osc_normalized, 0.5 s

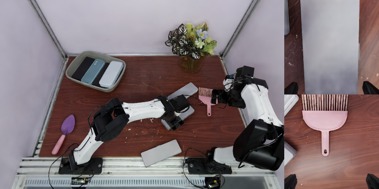R 278 -392 143, 25 -5 -97, -19 -98 0, 94. L 234 -148 33, 19 -27 -94, -83 -56 -1, 89. Camera -111 10 846, 53 0 -85, 0 -100 0

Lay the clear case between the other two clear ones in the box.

[0.000, 0.000, 0.000, 0.000, 0.000, 0.000, -1.00, -0.005, 0.002, -0.004, 0.000, 0.000, 0.000, -0.86]
